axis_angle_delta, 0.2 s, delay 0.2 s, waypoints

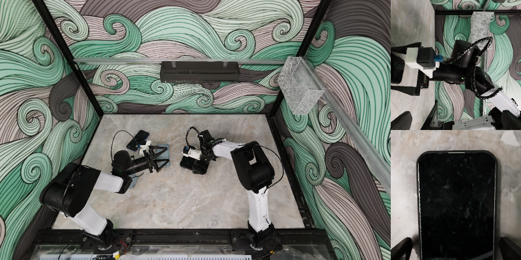R 353 -67 15, 12 38 -92, 94 -33 -2, 92. L 309 80 178, 42 -91 -2, 2 -1 100, 93. Camera -137 -51 883, 65 0 -76, 0 -100 0

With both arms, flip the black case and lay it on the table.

right position: 0.0 -0.1 0.1; rotation: -0.09 0.00 -1.00 0.4; gripper: 5.6
left position: -0.1 0.0 0.0; rotation: -0.69 -0.13 -0.71 0.6; gripper: 9.3
